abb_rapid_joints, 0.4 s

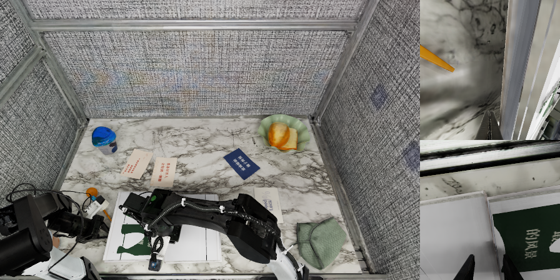R joints 70 121 99 -64 -1 -103, 143 93 72, 1 7 -100, 14 99 7, 32. L joints 31 91 37 -59 33 36, 163 293 30, 1 -64 -77, 2 -77 64, 0. Camera -124 -53 888, 64 0 -77, 0 -100 0
T_ROB_R: MoveAbsJ [69.6,121.1,99.3,-64.1,-1.0,-102.6], vmax, fine, tool0;
T_ROB_R: g_MoveTo 32.4;
T_ROB_L: MoveAbsJ [31.0,90.9,37.4,-59.4,33.3,36.0], vmax, fine, tool0;
T_ROB_L: g_MoveTo 0.0;

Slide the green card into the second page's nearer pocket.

T_ROB_R: MoveAbsJ [68.5,112.3,83.1,-49.5,-3.2,-103.6], vmax, fine, tool0;
T_ROB_R: g_MoveTo 40.4;
